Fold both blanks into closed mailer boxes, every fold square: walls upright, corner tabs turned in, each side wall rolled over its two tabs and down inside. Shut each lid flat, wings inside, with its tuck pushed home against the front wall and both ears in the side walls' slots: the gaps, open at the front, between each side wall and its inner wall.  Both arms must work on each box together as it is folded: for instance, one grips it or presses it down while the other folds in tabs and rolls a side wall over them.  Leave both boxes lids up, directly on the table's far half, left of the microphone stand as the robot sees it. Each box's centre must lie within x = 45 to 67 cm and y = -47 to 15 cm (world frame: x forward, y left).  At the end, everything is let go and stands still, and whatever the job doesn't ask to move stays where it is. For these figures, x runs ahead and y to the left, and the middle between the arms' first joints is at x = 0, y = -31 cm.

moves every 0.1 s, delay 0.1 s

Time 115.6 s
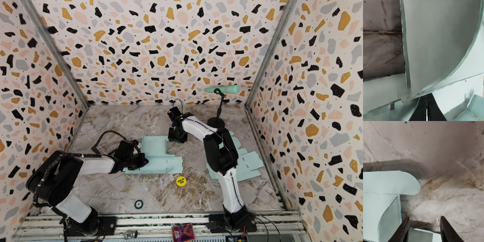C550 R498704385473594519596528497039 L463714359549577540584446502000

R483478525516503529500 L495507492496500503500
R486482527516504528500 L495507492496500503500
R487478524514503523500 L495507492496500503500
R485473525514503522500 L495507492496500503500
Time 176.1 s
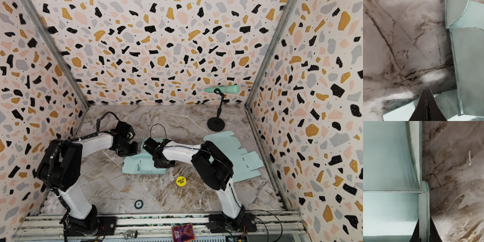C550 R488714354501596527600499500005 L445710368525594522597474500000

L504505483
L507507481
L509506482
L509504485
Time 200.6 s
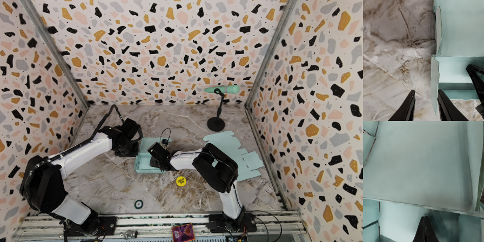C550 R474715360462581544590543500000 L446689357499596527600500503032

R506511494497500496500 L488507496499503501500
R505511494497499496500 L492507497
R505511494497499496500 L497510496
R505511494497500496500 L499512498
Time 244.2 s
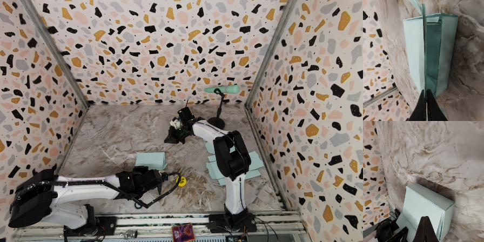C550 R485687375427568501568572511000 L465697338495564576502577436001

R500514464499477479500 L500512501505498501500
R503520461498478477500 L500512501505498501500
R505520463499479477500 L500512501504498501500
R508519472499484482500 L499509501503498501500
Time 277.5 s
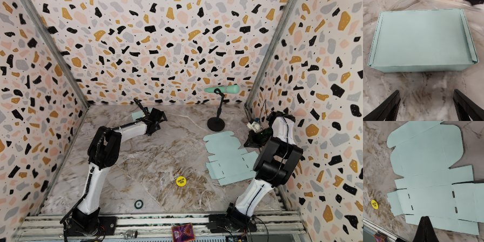C550 R591686367458589516590543500000 L459704417474571565593500537069

L501481477498498502500
L498488480498499503500
L499490480498499503500
L500489480498499503500
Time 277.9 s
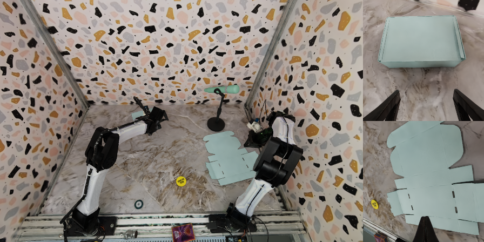C550 R591686367458589516590543500000 L460701414473572564592500538069

L501488479
L502487478
L502487479
L501488480
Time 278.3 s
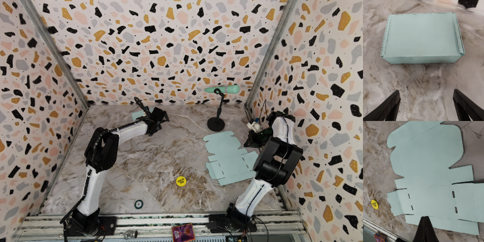C550 R591686367458589516590543500000 L461699412473572564592501538069

L499490483
L498492485
L497492486
L497492487
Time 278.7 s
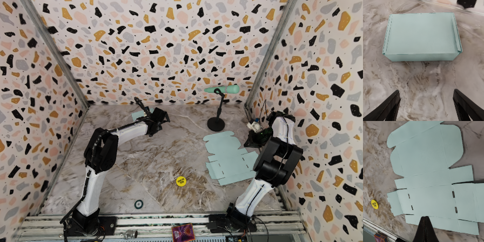C550 R591686367458589516590543500000 L461699411473572564592501539069

L497492487
L498492487
L499492489
L500495494
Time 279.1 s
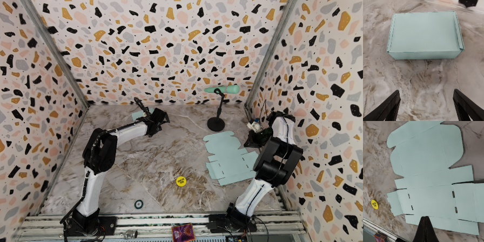C550 R591686367458589516590543500000 L461697408472572564592502539069

L499500497
L498503499
L498504499
L499503500
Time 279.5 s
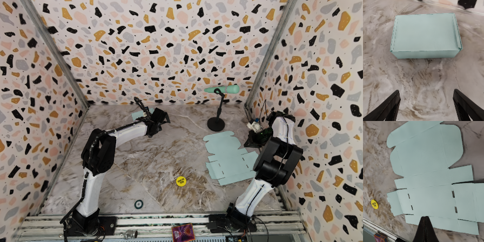C550 R591686367458589516590543500000 L461696407471572564592503539069

L499502500
hold
hold
L513498492499502496500
L525495484497503494500
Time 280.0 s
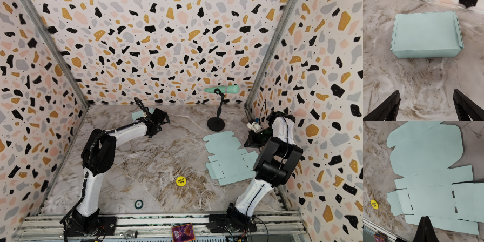C550 R591686367458589516590543500000 L461697407471572563592503539069

L536493476495504491500
L535491478496504491500
L537488479495504488492
L538486480495504486492
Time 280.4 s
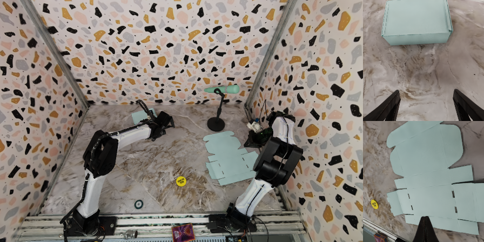C550 R591686367458589516590543500000 L470697399476576561594501535066

L537486480494504486500
L540487477494505485500
L544487474493506484500
L542488475493505485500
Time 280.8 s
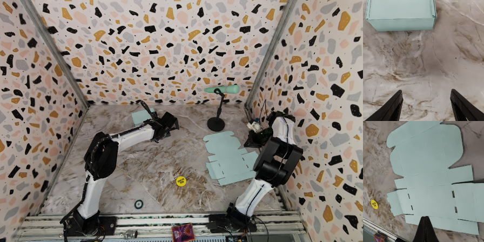C550 R591686367458589516590543500000 L480695393486581557594493532062

L543487475493505485492
L544486474492505484492
L541487474492505485500
L542488472492505485500
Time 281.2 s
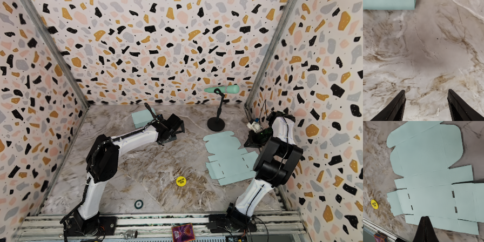C550 R591686367458589516590543500000 L491694386498585553594484529055

L542489471492505485500
L540489472492505485500
L541489471493505486494
L542490470493505486494
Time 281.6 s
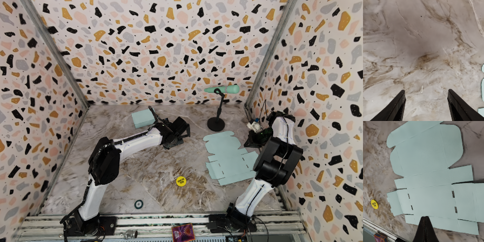C550 R591686367458589516590543500000 L501694377508588547594477527052

L540490471494504487500
L541491470494504487500
L542492469494504487500
L540493472494503488500
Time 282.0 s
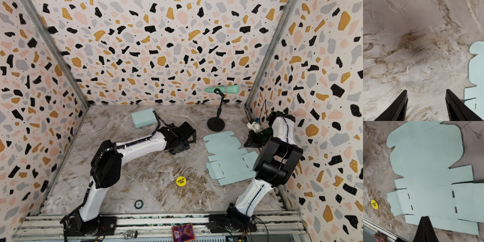C550 R591686367458589516590543500000 L511694368517589542592471525049

L542494471494504488500
L543496471494504487500
L540500472494504489500
L542503470493504489500
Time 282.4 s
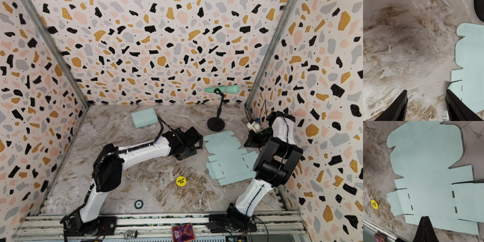C550 R591686367458589516590543500000 L521692359526589538590464523049

L544504470493504489500
L543506472493503489500
L541513474493503490495
L537517477493503491495
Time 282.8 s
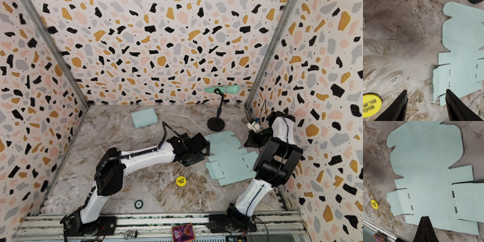C550 R591686367458589516590543500000 L531691350534587535588457522047

L535516481493503492500
L531513486494503493500
L526514491495503494500
L522516495496502495500
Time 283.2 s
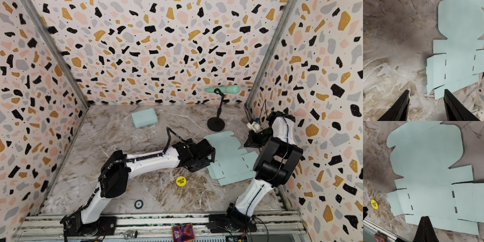C550 R591686367458589516590543500000 L537694345538587531586454522045

L520517498497502496500
L519518498497503497500
L519517497497503497500
L519515497497503497500
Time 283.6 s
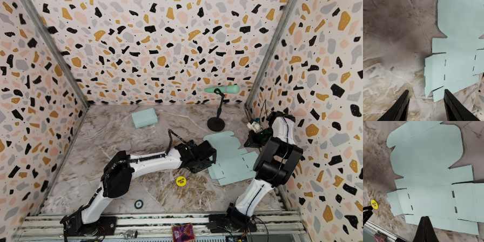C550 R591686367458589516590543500000 L539697346538587531586454523045

L519514497497503497500
L517513496497503497500
L515512496497503497500
L514511495497503498500
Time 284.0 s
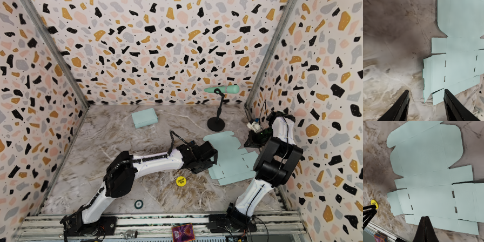C550 R591686367458589516590543500000 L540698346539587531585453523045

L513510495497503498500
L512510495497503498500
L512510495497503498500
L511510496497503498500
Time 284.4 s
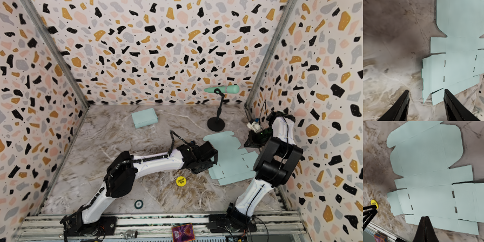C550 R591686367458589516590543500000 L541699346540586531585453523045

L510509496498502498500
L507505497
L504500499
L503497500
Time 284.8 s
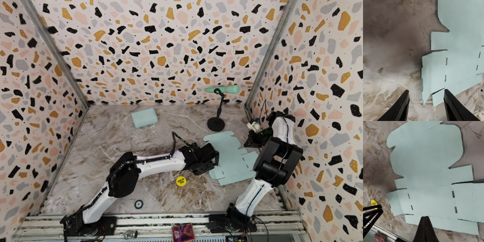C550 R591686367458589516590543500000 L543701345541587528585452522045

L501498501
hold
hold
hold
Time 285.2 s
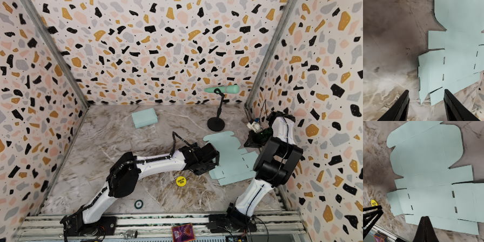C550 R591686367458589516590543500000 L544701345542586528585451522045

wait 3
L503509500
L507517499
L509522498
L509521497
L507513499
L507504503
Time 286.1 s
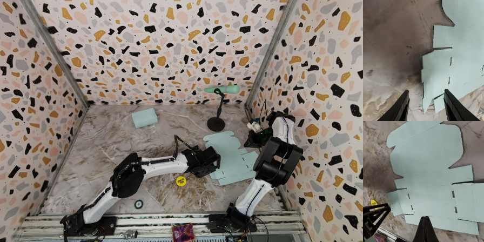C550 R591686367458589516590543500000 L546708344541587527585453522045

L508502505501499499492
L508504505501499500492
L504508503501499501495
L502511502500499502485
